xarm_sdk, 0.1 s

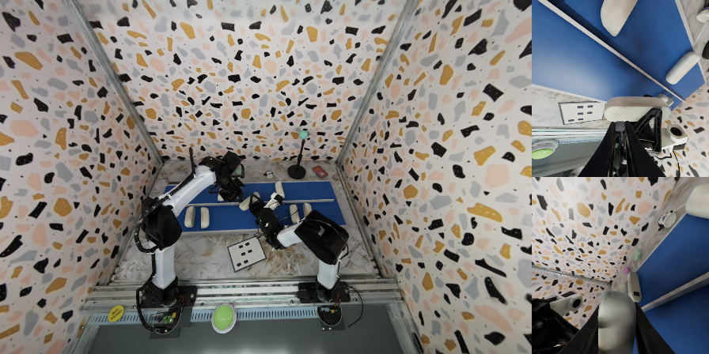R 367 -25 140, 94 32 -11, 2 -39 -92, 36. L 339 41 174, 1 -36 -93, 58 -76 30, 11. Camera -139 -40 873, 66 -4 -75, -3 -100 3
right.set_servo_cartesian([366.7, -24.7, 139.9, -97.1, -21.7, -68.5])
right.set_gripper_position(330)
left.set_servo_cartesian([338.9, 40.5, 173.9, 162.0, 11.7, 33.7])
left.set_gripper_position(105)

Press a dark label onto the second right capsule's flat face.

right.set_servo_cartesian([366.6, -24.7, 139.5, -97.1, -21.7, -68.5])
right.set_gripper_position(177)
left.set_servo_cartesian([333.2, 39.6, 169.9, 162.9, 11.2, 32.3])
left.set_gripper_position(64)
